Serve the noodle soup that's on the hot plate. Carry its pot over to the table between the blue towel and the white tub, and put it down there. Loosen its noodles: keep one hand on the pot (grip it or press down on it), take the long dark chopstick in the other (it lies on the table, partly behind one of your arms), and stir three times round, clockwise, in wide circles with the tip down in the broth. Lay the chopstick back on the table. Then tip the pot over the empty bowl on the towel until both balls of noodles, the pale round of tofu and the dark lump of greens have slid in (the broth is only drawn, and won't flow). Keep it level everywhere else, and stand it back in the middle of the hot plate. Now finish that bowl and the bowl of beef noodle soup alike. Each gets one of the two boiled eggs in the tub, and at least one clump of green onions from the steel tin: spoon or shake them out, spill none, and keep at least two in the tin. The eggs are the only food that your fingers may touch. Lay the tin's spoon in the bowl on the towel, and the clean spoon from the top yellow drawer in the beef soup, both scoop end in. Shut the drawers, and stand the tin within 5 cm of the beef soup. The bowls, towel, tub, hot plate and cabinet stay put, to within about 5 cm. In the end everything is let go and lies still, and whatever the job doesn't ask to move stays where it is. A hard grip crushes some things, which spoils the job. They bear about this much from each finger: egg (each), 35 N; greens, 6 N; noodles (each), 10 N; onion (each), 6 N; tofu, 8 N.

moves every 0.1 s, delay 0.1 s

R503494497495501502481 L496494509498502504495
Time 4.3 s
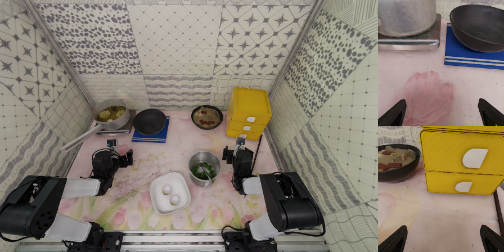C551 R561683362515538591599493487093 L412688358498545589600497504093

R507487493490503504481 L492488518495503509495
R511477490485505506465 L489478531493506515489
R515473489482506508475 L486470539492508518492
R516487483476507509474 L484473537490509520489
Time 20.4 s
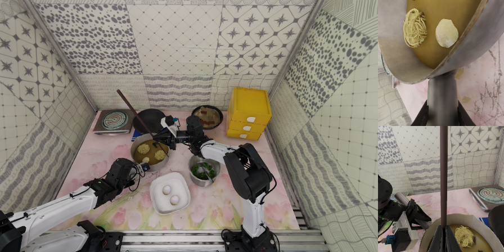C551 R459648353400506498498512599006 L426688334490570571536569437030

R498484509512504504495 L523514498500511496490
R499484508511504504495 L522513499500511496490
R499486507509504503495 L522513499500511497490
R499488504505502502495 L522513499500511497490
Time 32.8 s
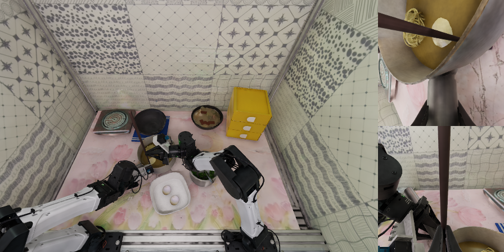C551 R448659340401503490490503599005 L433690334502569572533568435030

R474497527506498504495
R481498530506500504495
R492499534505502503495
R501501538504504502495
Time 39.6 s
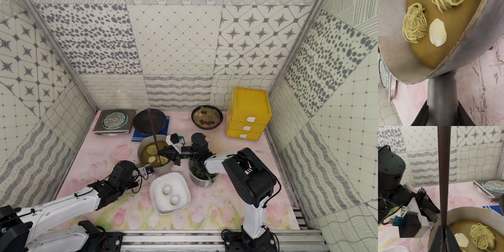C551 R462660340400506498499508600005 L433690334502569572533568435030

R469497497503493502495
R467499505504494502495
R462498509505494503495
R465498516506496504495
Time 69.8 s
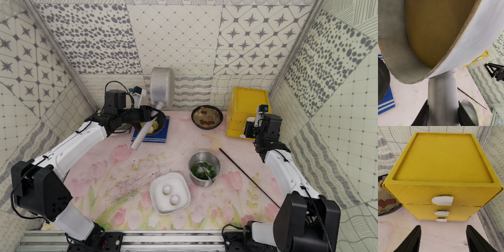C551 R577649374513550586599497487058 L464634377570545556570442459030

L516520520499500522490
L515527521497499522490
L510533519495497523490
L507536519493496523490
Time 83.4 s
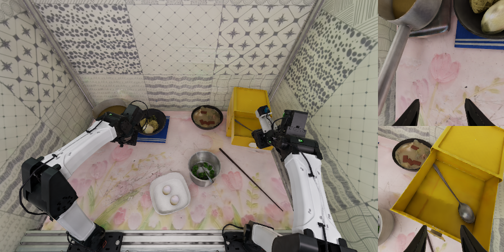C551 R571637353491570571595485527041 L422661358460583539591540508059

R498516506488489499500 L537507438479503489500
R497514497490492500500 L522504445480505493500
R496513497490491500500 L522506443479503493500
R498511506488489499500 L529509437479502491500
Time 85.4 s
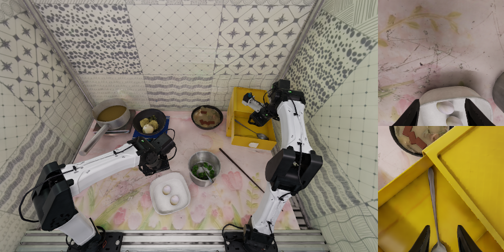C551 R575649379481590539574487566035 L465679328499597523595494529059

R496516487490496501500 L508510444481505498500
R496511487491497501500 L504509445481506499500
R496511487492497502500 L501508446482507501500
R496512487491498502500 L499508446482508502500
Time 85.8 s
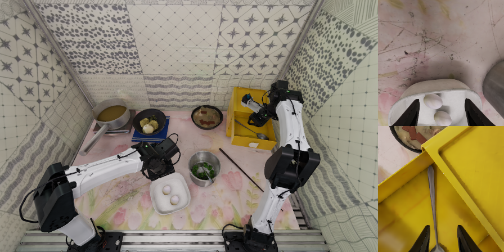C551 R575650380482591537572487568035 L471681325506597522593487534059

R496514486491498502500 L497507447482508502500
R496512488492498502500 L496507448482509503500
R497508491494499501500 L496506448482509503500
R498505494496499501500 L494506448482510504500
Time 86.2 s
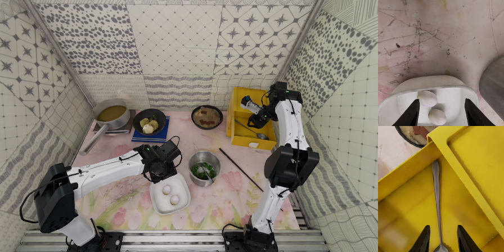C551 R574653377480593532572491569035 L474682323509597521592484537059

R498502497 L492506449483510505500
L489505451483511506500
R500498501 L488504452483511506500
R500498502 L487504452483512506500
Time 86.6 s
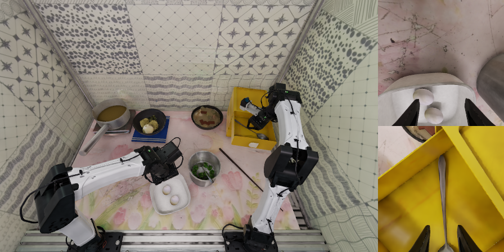C551 R574654376479594529571494570035 L475683323511597521591482538059

R500498502 L487504452483512507500
R500499501 L485503456484511507500
L484503464486508507500
L482504472488505507500
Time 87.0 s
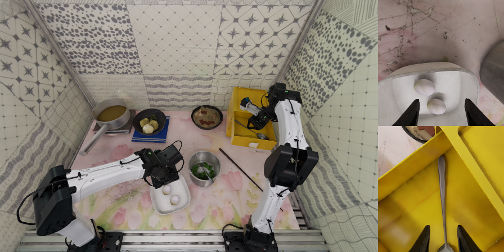C551 R574654376479594529571494570035 L476683317513598515593483532059

L482504479490503508500
L485504484492502507500
L487503489495501506500
L491502493497500505500
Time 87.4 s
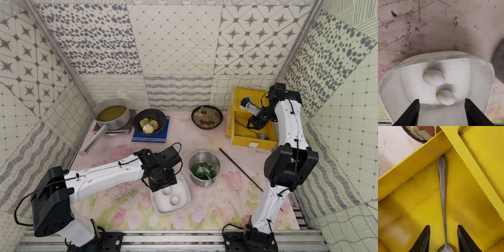C551 R574654376479593529571494570035 L474683312510599508595488530059

L494501497498499503500
L497501499
hold
L500500502
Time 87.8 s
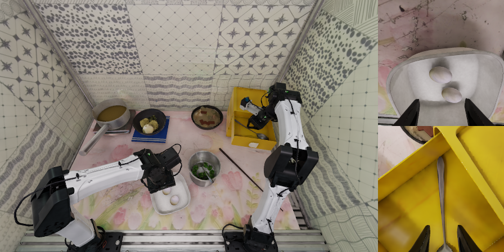C551 R574654376480593530571493570035 L472684310507600505595492530059

L501500502
L501500503
L501500503
L501500502
L501500502
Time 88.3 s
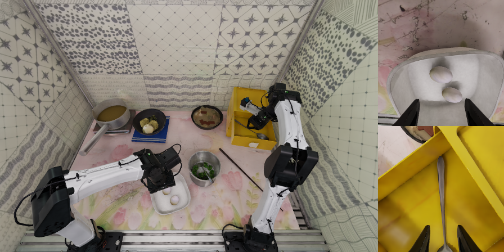C551 R574654376480593529571494570035 L472684310507600505595492530059

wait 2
R500504501501500500495 L502511502
R499509502501500500495 L504522503
R499507502 L504522503
R500502504503500500495 L502528502
R500499506504500499495 L502526502
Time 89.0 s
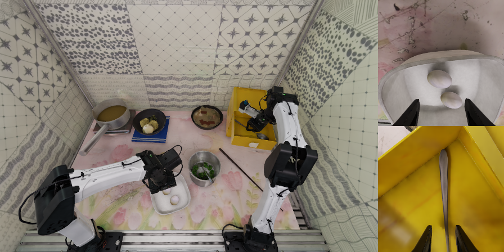C551 R574659376479594527571496570030 L473687311507600505595492530059

R499500505503500499500 L501526501
R499499504 L501522501
R499496502 L501519501
R500495501 L501517501
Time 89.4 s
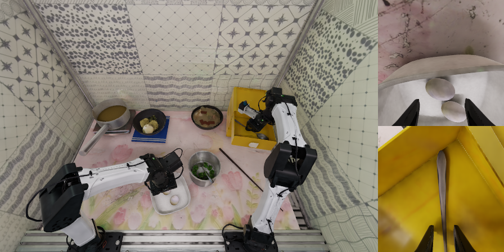C551 R573661377479594528571495570026 L473693311507600505595492530059

R501494501 L500517500
R501492501 L499517499
R500493500 L498517499
R500493500 L498517499
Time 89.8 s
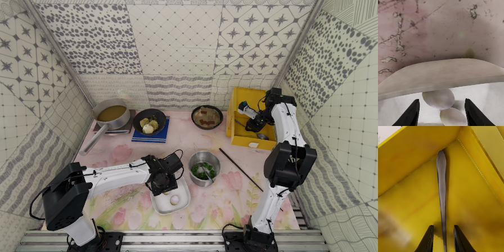C551 R573661377479594528571495570026 L474696311508600506595491530059

R501494500 L498515499
R501497500 L498512499
L498509499
L497508498
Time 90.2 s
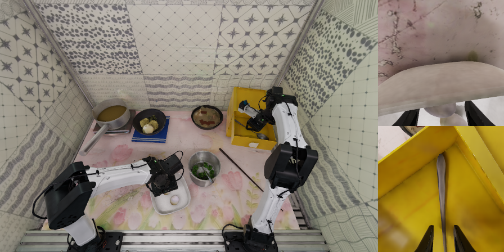C551 R573659377479593530571493570026 L474698311508600506595491530059

L497508498
L497507498
L498505499500501501495
L499502500500501501495
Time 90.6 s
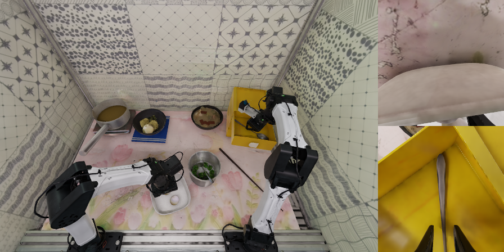C551 R573659377479593530571493570026 L473700311507600505595492530058

L500500500500501500494
L500499501500500500494
L500499501501500500494
L500499501501500500494
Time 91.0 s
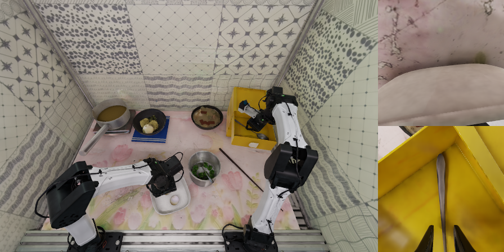C551 R573659377479593530571493570026 L473700311507600505595492530049

L500499501501500500494
L500499500500500500494
L500499500500500500494
L500499500500500500494
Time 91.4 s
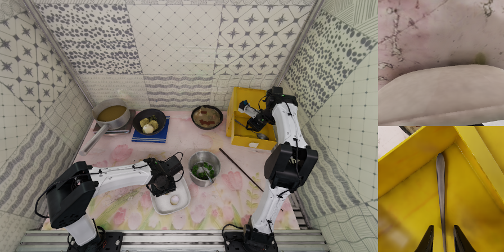C551 R573659377480593530571493570026 L473700311507600505595492530041

L500499500500500500494
L500499500500500500494
L501499500500500500494
L501499500500500500495
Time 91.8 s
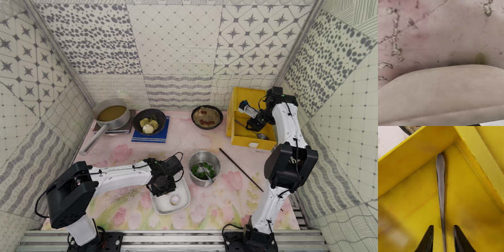C551 R573659377480593530571493570026 L473700311507600505595492530037

L500499500500500500495
L500499500500500500507
hold
hold
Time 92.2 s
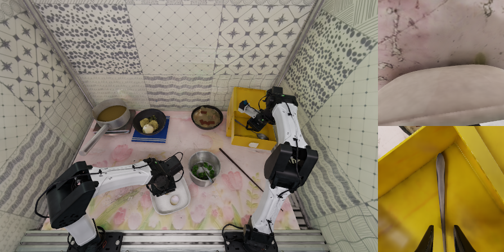C551 R573659377480593530571493570026 L473700311507600505595492530037

hold
R500503500 L501484500
R500505500 L501469501
R500505500 L501467501
R499507499499500501495 L499459505
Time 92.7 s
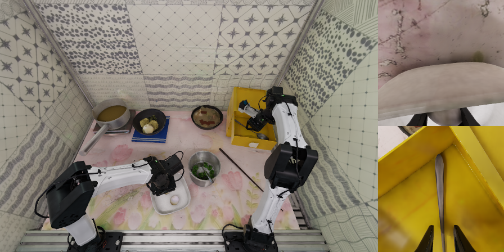C551 R574659378480593531571492570026 L473697311506600505595493530037

R499506498499500501495 L494455506502500499500
R499507498 L493450508
R499506498 L487455518505500499500
R499504498 L481462526507500500500
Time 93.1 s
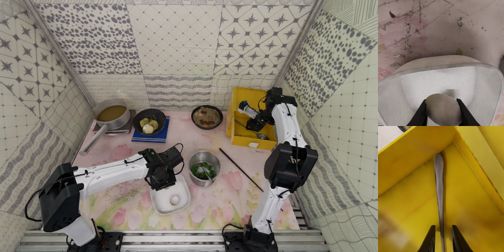C551 R574660378480593530571492570022 L474685314508599507595491530037

R499503498 L476470532508500501500
R499504497 L482478523506501501500
R499503497499500501495 L485479526507501499500
R499501498500500501495 L485479530508502498500
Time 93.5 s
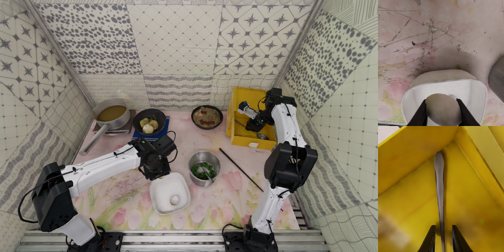C551 R574661378480593530571493570021 L467679322505599512594491532037

R499498499500500500494 L483476537510501498500
R499499499500500500494 L487478531509501498500
R499499499500500500494 L488481532510502498500
R500498499500500500495 L486484534511502498500
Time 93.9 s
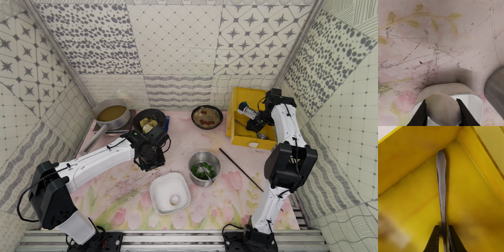C551 R573662377479593530571494570012 L462675332505598517594489533036

R500498499500500500495 L484484541512502497500
R501498499500500499495 L489484536511501497500
R500498499500500500495 L491485539512502497500
R500498499500500500495 L491488541513502497500
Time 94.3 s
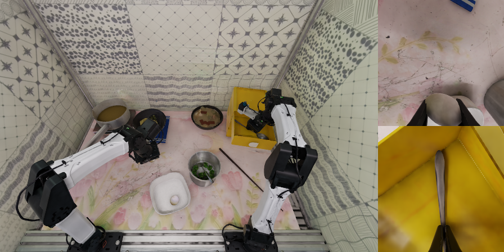C551 R573662377479593530571494570005 L455673341505597523594487533036

L488491547513502497500
R500499499500500500507 L490493540511501498500
L492494542511501498500
L491494544512502498500
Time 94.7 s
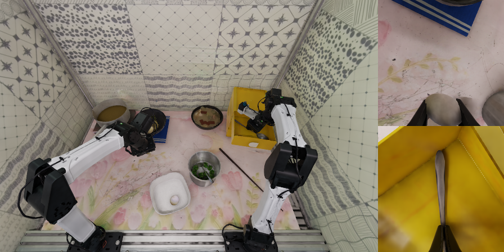C551 R573662377479593530571494570005 L451672350506595530593484532036

L488493550513501498500
L491493541512501498500
L492492542512501498500
L491491544513502498500
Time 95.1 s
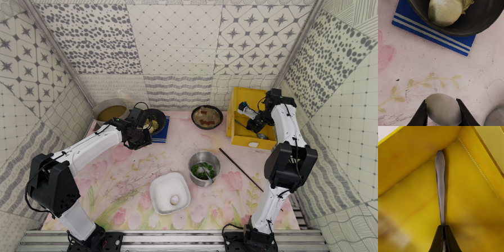C551 R573662377479593530571494570005 L445672360506593537593482532036

L488492552514502497500
L490492543512501497500
R500494496 L491491544513502497500
R500489492 L493490545513502497500
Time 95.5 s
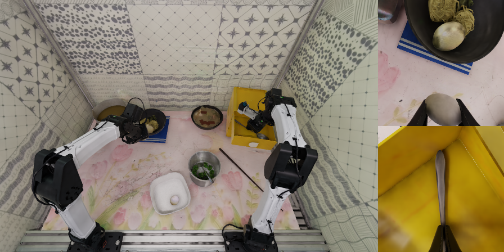C551 R573661377479593529571494570005 L439673371505590543593480532036

R500485489 L490489552515502496500
R500488491 L493490544513502497500
R501485492502500499500 L491490544513502497500
R501481493503500498500 L492489546514502497500
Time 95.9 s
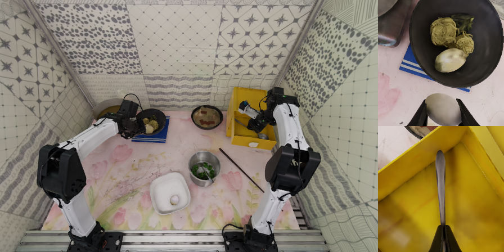C551 R572657374479593530571493570005 L434673381505587549593478531036

R502475493504500497500 L489488553516502496500
R502481495503500497500 L491489543513502497500
R503473498506500496500 L490488543513502497500
R503465500508500494500 L491486545514502497500
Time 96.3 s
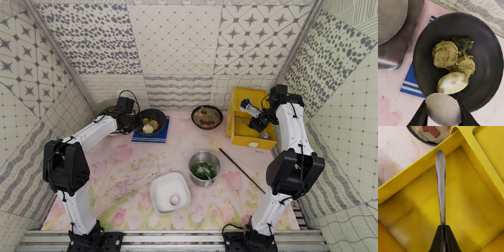C551 R572651372480592533571490570005 L429674391505583555592475530036

R502463501509499494500 L493486543514502497500
R496458502511501494500 L496488533512502497500
R489459502510503494500 L501488522509502498500
R488466504508504495500 L506487517508503498500
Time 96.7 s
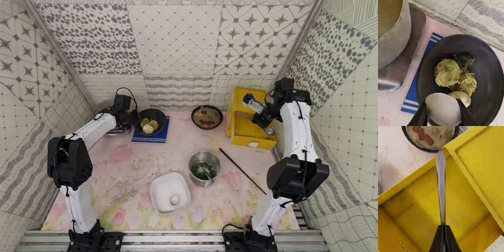C551 R572640371485590541571481568005 L426674399505580560592473529036

R478478509507508498500 L506487516508503498500
R472490512504513500500 L506489514507502498500
R464497515503516502500 L506490513507502498500
R473499517504514502500 L505491512506502498500
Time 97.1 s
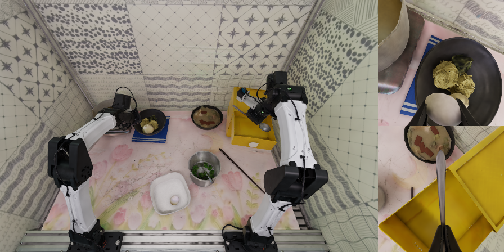C551 R565633371489588546573476564005 L426673400505579561592473527036

R476499519504516503500 L503492509505501498500
R474499520505518503500 L502495506503501499500
R467497522506520503500 L501498502
R472498522506516503500
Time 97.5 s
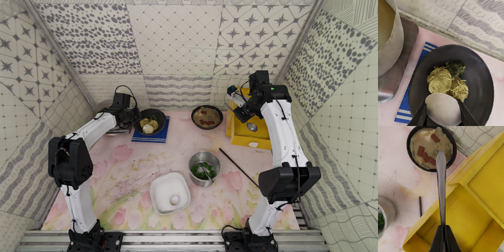C551 R552633373493588547581478554005 L427671403508575565592469524036

R474500526506518503500
R474504531506521504500
R472507532506521504500
R469513535506523507500
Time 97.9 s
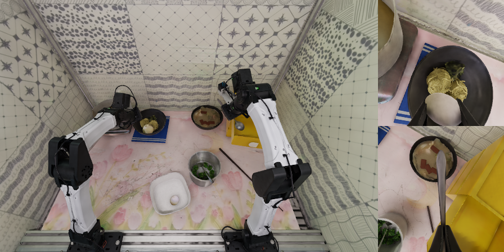C551 R541632376497586551588479542005 L427670403508575566592469524036

R475515537508526508500
R484517542510529510500
R489520544511529511500
R494522546513529512500
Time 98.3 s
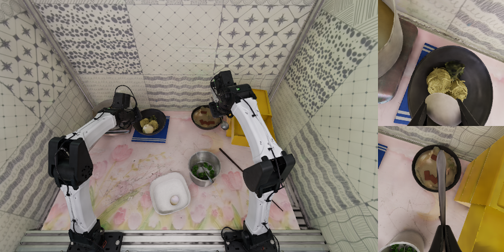C551 R533636382500585553595484525005 L427670403508575566592469524036

R497527546512529512500
R498530546512528512500
R498530547513528512500
R499531547513528512500
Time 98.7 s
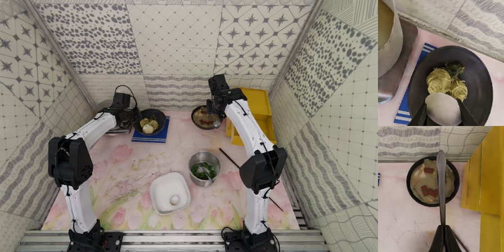C551 R532643391506581559600495495005 L427670403508575566592469524036

R500531547514528512500
R502534547514527512500
R504536547514527512500
R507536545513525511500
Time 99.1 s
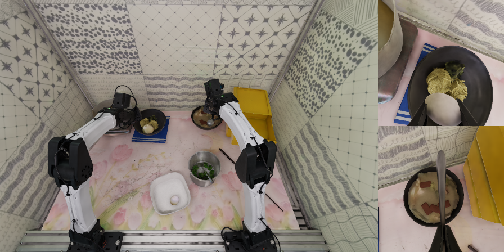C551 R532652401513576563595508471005 L427670403508575566592469524036

R509534542511523509500
R509527537511520508500
R510516532511516506500
R511511529511514504500
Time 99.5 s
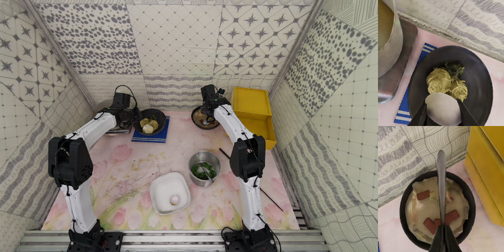C551 R532663409517575564587518455005 L427670403508575566592469524036

R512508527510512503500
R511511526508511502500
R510513523507509502500
R509513521506508501500
